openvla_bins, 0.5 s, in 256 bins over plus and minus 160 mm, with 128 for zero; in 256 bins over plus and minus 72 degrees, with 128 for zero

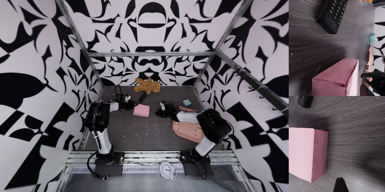R 114 164 837, -59 13 80, 78 37 51, 0. L -90 97 868, 77 10 63, 59 -49 -64, 64. Camera 802, 0 -62 -78

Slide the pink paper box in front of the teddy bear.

128 129 129 127 128 128 0 126 132 131 127 127 127 173
